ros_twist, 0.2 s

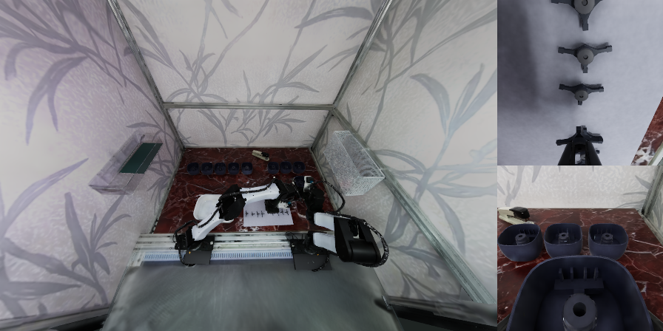R 330 -302 120, 96 5 -29, 5 -100 1, 84. L 185 -94 50, -2 11 -99, -100 -9 1, 10. Camera -140 32 867, 63 0 -78, 3 -100 2

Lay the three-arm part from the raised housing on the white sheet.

right_twist: {linear: {x: 0.000, y: 0.002, z: -0.001}, angular: {x: 0.01, y: 0.01, z: 0.01}}
right_gripper: {position: 0.078}
left_twist: {linear: {x: 0.000, y: 0.005, z: -0.006}, angular: {x: 0.00, y: 0.01, z: -0.01}}
left_gripper: {position: 0.004}
